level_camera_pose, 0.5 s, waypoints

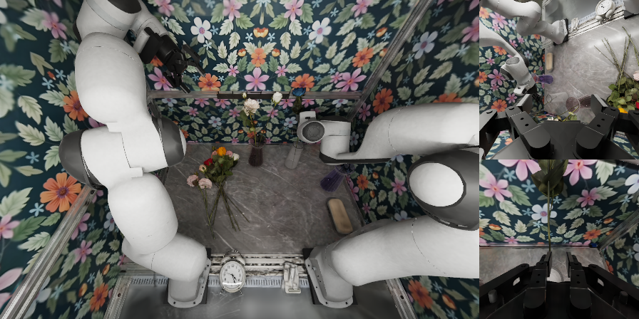R 340 624 665, 25 66 71, 97 -23 -13, 22. L -158 312 582, 64 70 -31, -74 68 0, 85. Camera 916, 0 79 61, 100 0 0
R585656416525566571597477487022 L460578396564570469426568500085

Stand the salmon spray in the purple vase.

R579644404524565572597477489046
